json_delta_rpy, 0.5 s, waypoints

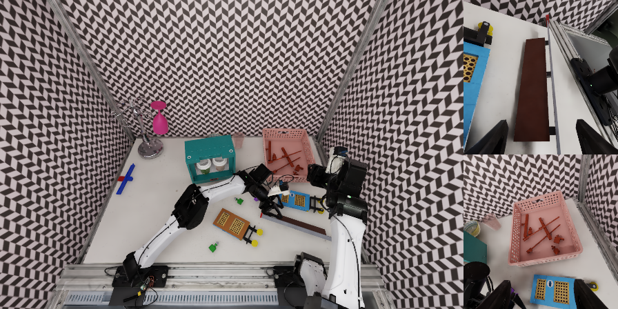R 298 -363 288, 86 0 -50, -13 -97 -22, 63. L 234 -254 66, -52 -73 -44, -83 29 48, 69. Camera -119 -55 878, 64 1 -77, 0 -100 -1

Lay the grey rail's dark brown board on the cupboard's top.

{"right": {"position": {"x": 0.0, "y": 0.2, "z": 0.0}, "rotation": {"roll": 0.0, "pitch": 0.0, "yaw": 0.1}}, "left": {"position": {"x": -20.7, "y": -30.3, "z": -27.6}, "rotation": {"roll": -1.0, "pitch": -0.1, "yaw": -0.5}, "grip": 0.74}}
